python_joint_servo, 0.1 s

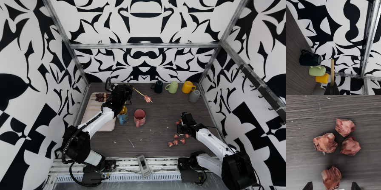R joints 15 62 29 -34 7 16, 228 -267 45, 41 -3 -91, -4 -100 1, 52. L joints -26 87 64 10 -7 -86, 446 105 280, 91 -33 -25, 20 -18 96, 3. Camera -128 41 909, 62 -2 -78, -2 -100 1
right.servo_j([0.256, 1.089, 0.509, -0.597, 0.130, 0.275])
right.gripper.move(0.052)
left.servo_j([-0.453, 1.511, 1.112, 0.169, -0.122, -1.495])
left.gripper.move(0.003)

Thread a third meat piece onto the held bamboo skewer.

right.servo_j([0.255, 1.096, 0.498, -0.575, 0.123, 0.276])
right.gripper.move(0.047)
left.gripper.move(0.000)
